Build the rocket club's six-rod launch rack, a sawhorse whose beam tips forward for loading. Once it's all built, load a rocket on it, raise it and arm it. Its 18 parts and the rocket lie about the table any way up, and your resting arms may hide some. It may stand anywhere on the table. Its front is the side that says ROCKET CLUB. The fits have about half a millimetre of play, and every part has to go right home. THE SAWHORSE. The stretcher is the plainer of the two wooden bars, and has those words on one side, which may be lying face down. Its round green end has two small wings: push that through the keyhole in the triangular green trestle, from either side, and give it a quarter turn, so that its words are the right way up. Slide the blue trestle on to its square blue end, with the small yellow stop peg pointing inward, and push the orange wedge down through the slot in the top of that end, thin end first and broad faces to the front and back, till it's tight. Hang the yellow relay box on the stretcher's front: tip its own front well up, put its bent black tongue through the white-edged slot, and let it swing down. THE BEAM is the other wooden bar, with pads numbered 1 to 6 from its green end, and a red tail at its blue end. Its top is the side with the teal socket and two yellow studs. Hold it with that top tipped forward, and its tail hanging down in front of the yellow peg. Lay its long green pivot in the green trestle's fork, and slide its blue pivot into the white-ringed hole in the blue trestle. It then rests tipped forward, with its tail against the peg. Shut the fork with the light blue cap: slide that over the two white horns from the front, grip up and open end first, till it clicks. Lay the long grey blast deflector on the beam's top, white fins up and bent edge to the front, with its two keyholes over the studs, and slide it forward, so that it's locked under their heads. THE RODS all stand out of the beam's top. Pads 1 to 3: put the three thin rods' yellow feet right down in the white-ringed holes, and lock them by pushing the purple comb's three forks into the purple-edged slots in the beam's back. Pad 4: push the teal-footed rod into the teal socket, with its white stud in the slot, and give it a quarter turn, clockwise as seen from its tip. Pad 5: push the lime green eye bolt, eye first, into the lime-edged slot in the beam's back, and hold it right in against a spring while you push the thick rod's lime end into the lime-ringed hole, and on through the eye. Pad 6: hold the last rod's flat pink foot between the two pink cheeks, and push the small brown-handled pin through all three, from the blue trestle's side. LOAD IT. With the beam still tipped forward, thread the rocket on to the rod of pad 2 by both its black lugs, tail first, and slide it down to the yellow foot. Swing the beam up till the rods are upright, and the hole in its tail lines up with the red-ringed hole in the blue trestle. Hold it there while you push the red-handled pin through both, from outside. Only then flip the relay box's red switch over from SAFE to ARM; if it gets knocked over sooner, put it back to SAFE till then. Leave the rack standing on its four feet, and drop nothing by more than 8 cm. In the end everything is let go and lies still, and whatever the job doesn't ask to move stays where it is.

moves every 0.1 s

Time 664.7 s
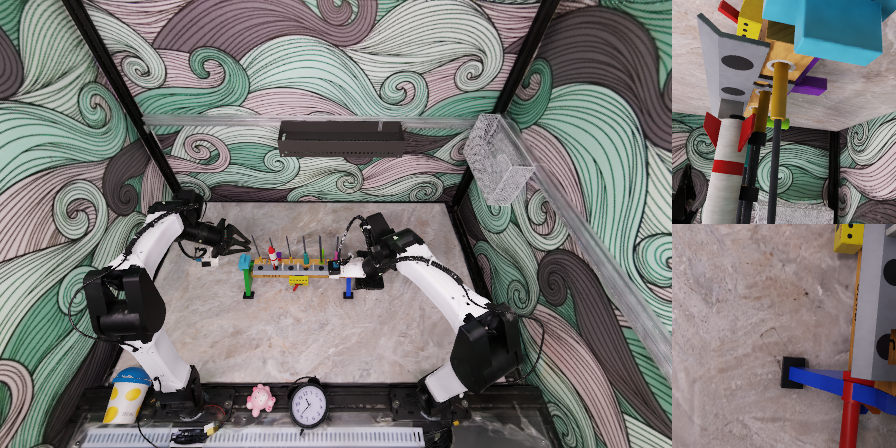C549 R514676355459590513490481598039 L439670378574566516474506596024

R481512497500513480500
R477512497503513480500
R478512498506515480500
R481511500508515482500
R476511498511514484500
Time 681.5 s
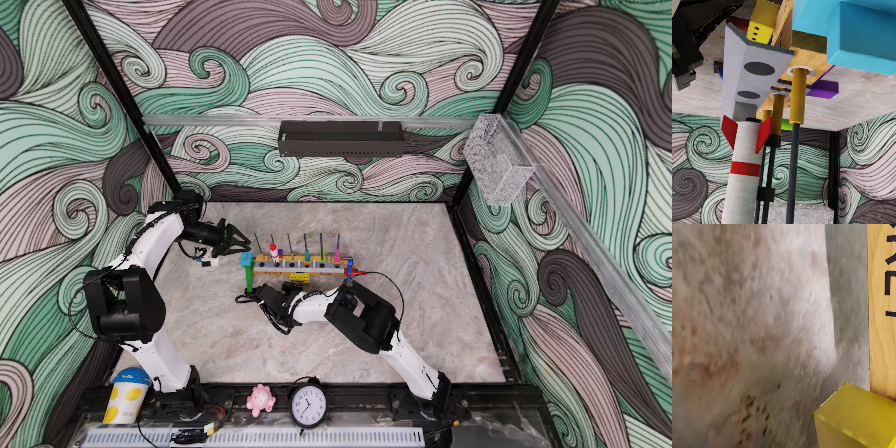C549 R468717371501563578516423562000 L439670378574566516474506596025

R509490500
R510491501
R511491501
R510491501
R509491500
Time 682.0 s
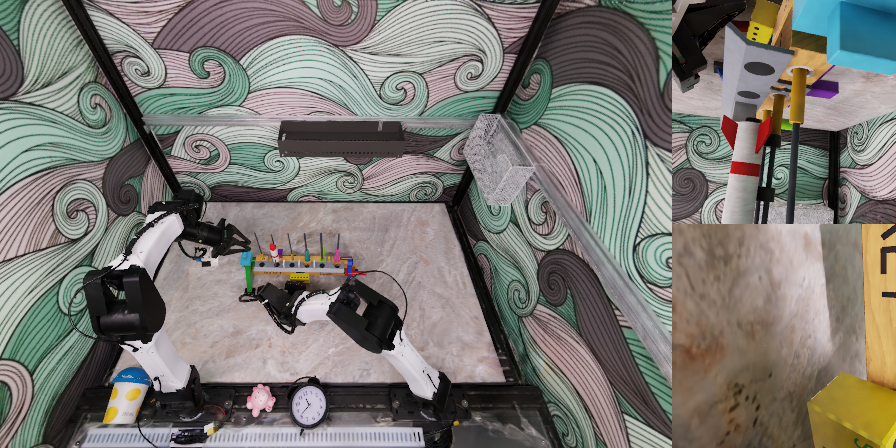C549 R470717372501563578517423562000 L439669378574566516474506596025

R507491499
R506491499
R506491499
R506491499
R505491499
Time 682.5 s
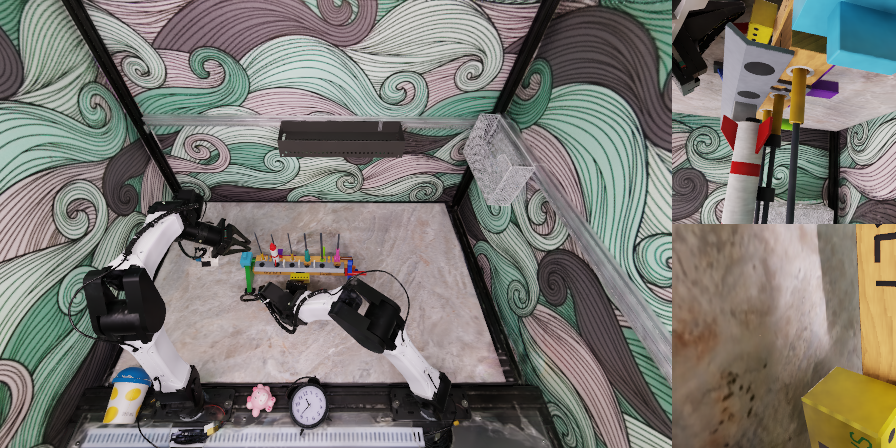C549 R470716372500563577517424562000 L439669378574566516474506596025

R503493500
R502496500
R502500499
R502500499
R502500500
R502501500
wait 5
R494500497
R487500495
R488500495
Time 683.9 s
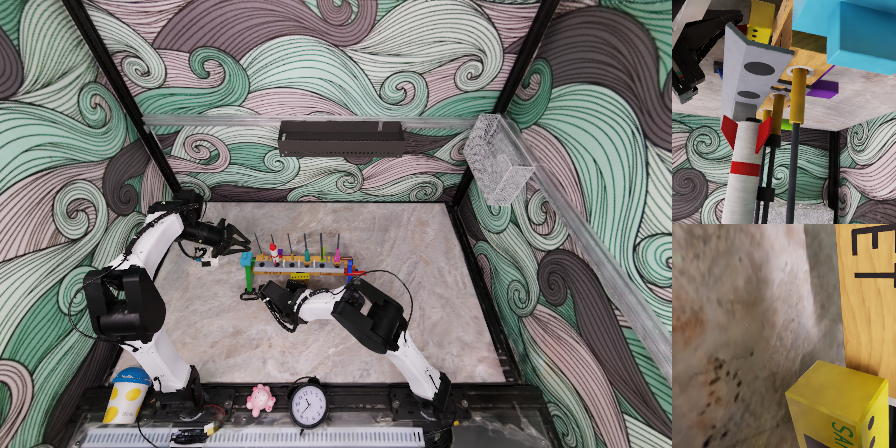C549 R471714372501564577517424563000 L439669378574566516474506596025

R489501498
R491505497
R491506498
R490500492
R490494485
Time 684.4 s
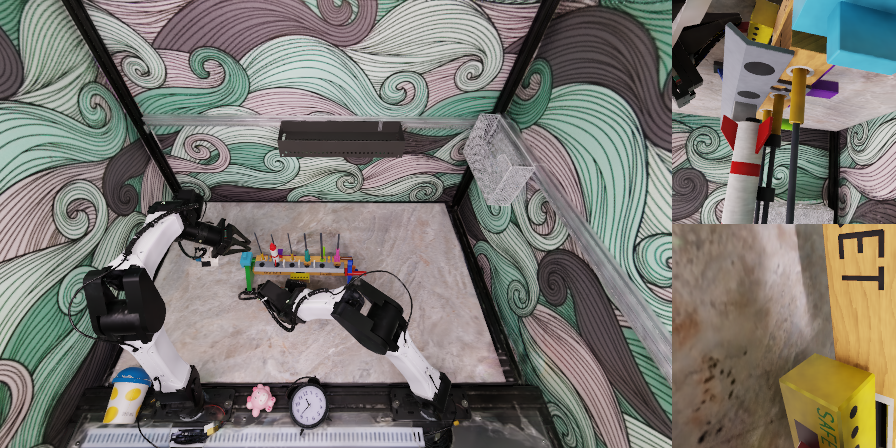C549 R470713371502564577517424563000 L439669378574566516474506596025

R490489479
R491484477
R493483485501500503500
R494483493502501504500
R496489498502501504500
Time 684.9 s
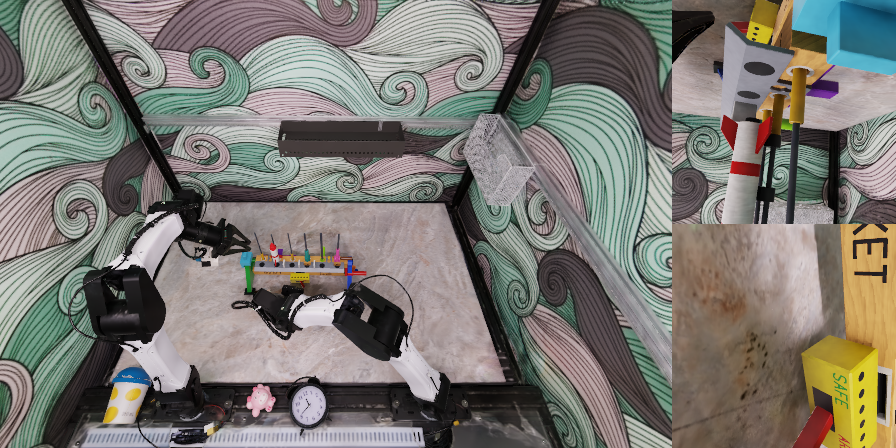C549 R469711365502564577515424563000 L439669378574566516474506596025

R496493499501500503500
R495493498501500503500
R495493498501500503500
R495494499501500503500
R495494499501500503500
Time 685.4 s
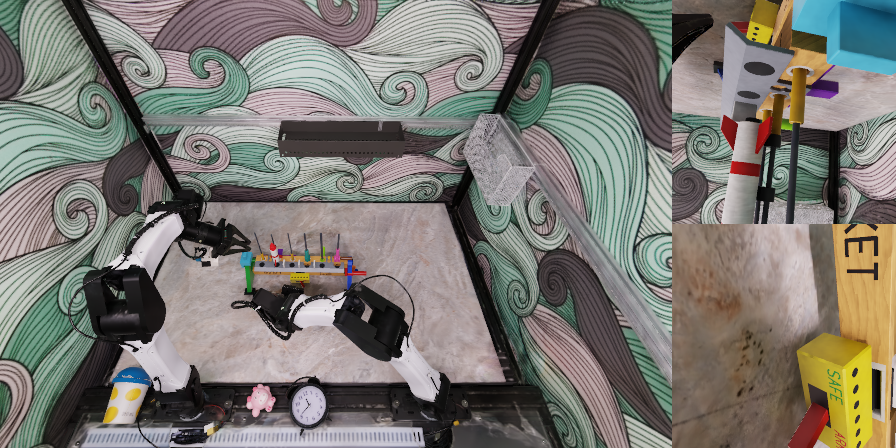C549 R469710365502564577516424563000 L439669378574566516474506596025

R495496499
R496498500
R497499501
R498499501
R498499501
R498499501
R498499501
R498499501
R499499501
hold
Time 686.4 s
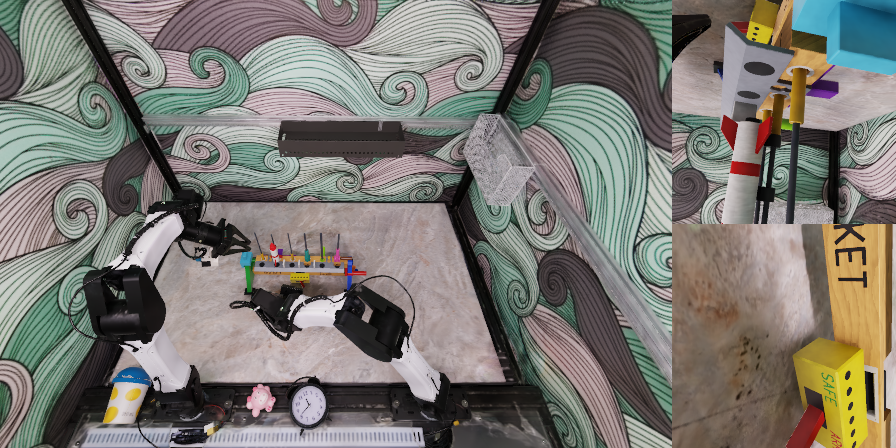C549 R468709364501563577518424562000 L439669378574566516474506596025

hold
hold
R503492493500500500514 L495493499501500500511
R505484486500500499511 L489486498500500500511
R508477479500500499519 L484479496500500500516
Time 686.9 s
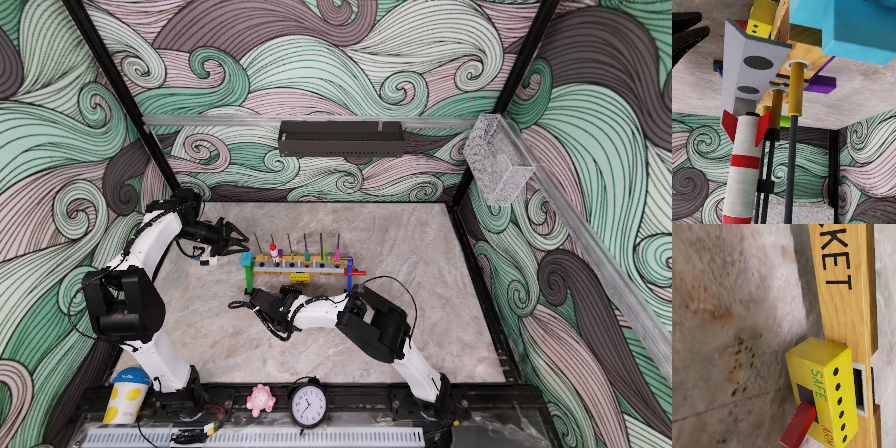C549 R467706363499563578519424562013 L437667379573566517474504597037

R512476476499500498511 L481476495500500500510
R516482476498500497518 L488487493498500500506
R519490479498501495512 L495497492496501499500
R520496481497501494506 L500503493495501499500
R517503486497501493500 L500503496496501499500
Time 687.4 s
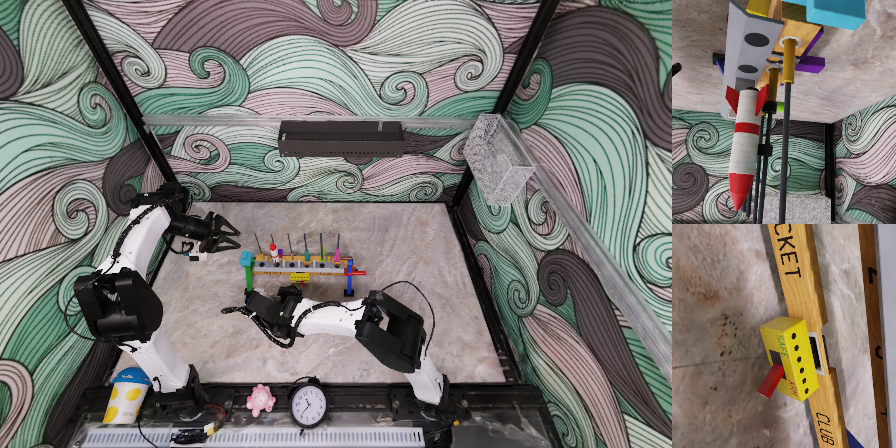C549 R468695356497562579521424561032 L433661378573566518474503596045

R516503488498501493512 L500503498497500499500
R515503490498501494512 L500503499
R514501490498501495507 L500503500
R513499490498500496500 L500503500
R513499490499500495500 L500502501
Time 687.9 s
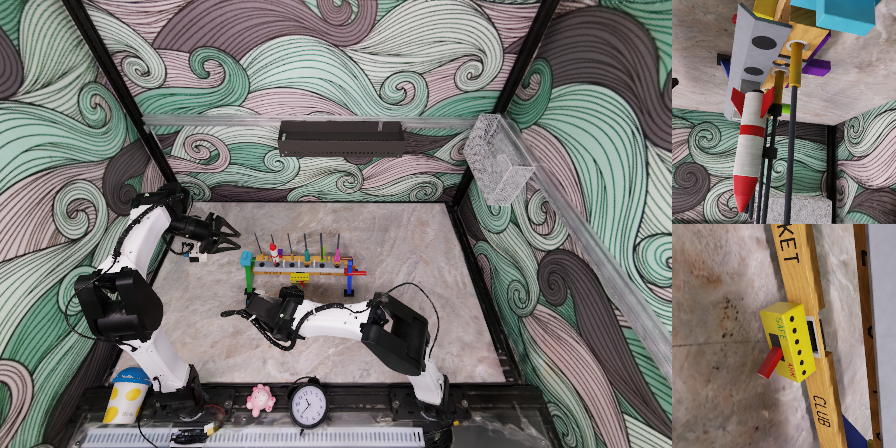C549 R470692353498562578521424561044 L433662377573566517474504596045

R513501490499500495500
R512503490498500495500
R512505492498501495500
R512506494498501495500
R511507496498501495500
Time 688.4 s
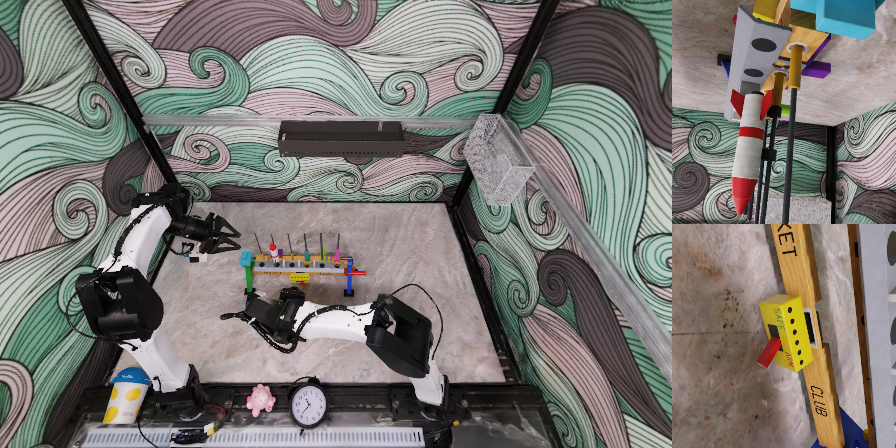C549 R471691351498563578521424562044 L433662377573566516474505596045

R510506497499500495500
R509506497499500495500
R508506497499500496500
R508506497499500496500
R506505497499500497500
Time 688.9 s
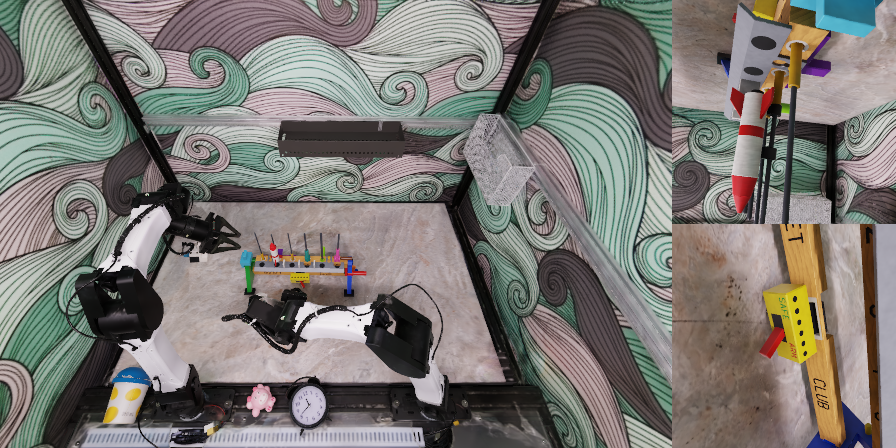C549 R473692351500563578518424562044 L433662377573566517474505596045

R503502498
hold
hold
hold
hold
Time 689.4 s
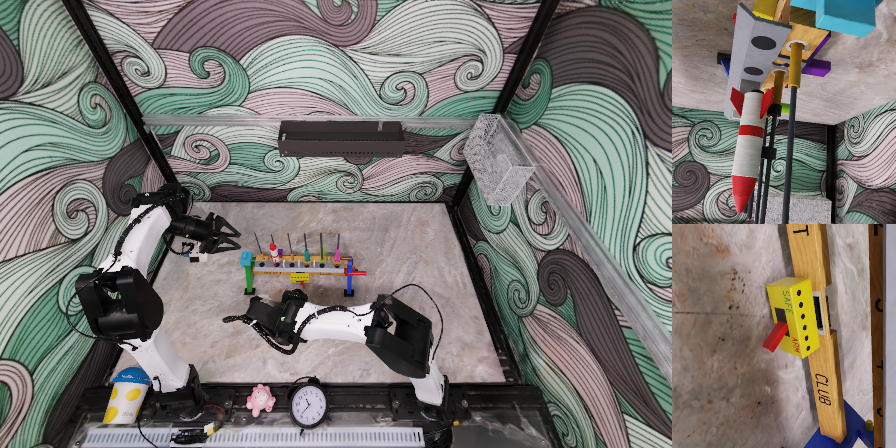C549 R473693350501563577517424562044 L433662377573566517474505596045

hold
hold
hold
hold
hold
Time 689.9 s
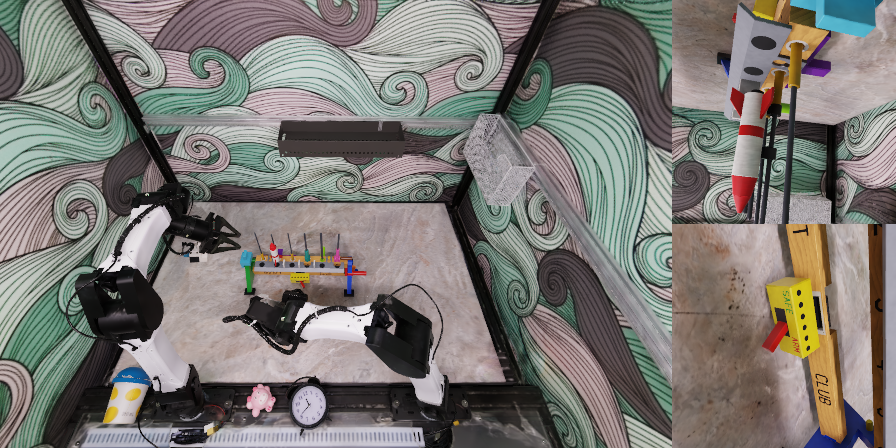C549 R473693350501563577518424562044 L433662377573566517474505596045

hold
hold
hold
hold
hold
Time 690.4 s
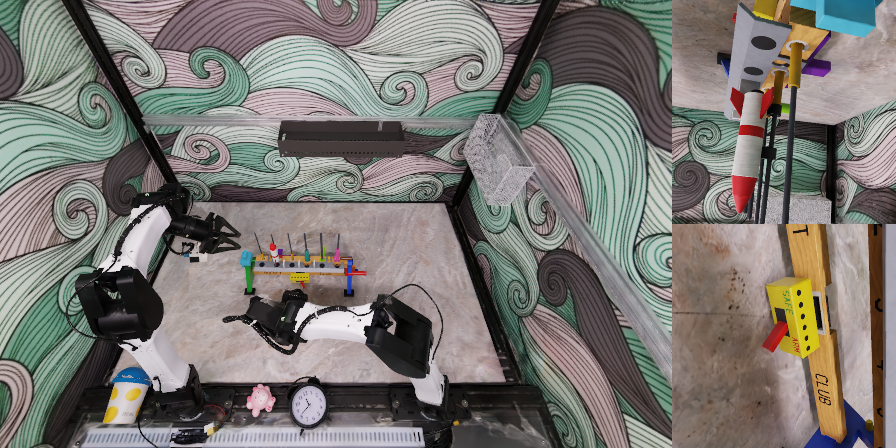C549 R473693350501563577518424562044 L433662377573566517474505596045

done
